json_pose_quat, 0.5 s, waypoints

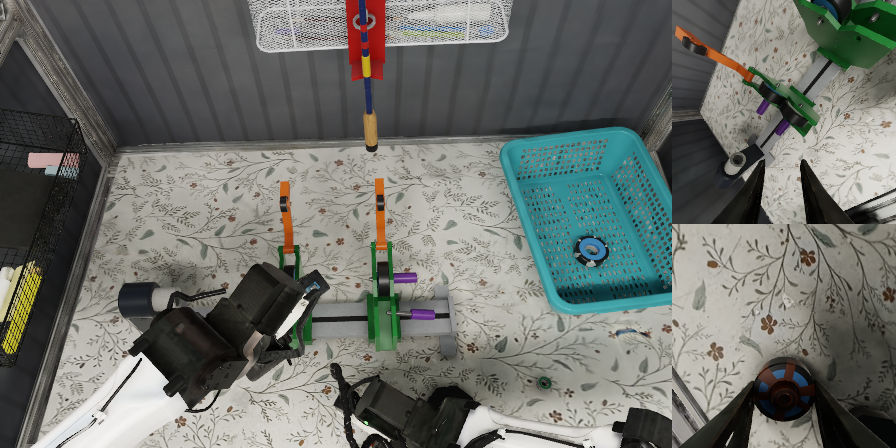R 147 -26 19, 16 30 -94, 89 -46 0, 58. L 266 150 212, 52 1 -85, -69 -58 -43, 33. Camera -16 -7 924, 53 7 -85, 2 -100 -7
{"right": {"position": [0.147, -0.026, 0.019], "rotation": [0.088, -0.842, -0.511, -0.148], "gripper": 0.058}, "left": {"position": [0.266, 0.150, 0.212], "rotation": [0.128, -0.856, 0.440, -0.240], "gripper": 0.033}}

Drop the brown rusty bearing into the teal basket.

{"right": {"position": [0.145, -0.025, 0.018], "rotation": [0.086, -0.840, -0.515, -0.148], "gripper": 0.070}, "left": {"position": [0.267, 0.150, 0.212], "rotation": [0.131, -0.856, 0.439, -0.239], "gripper": 0.034}}
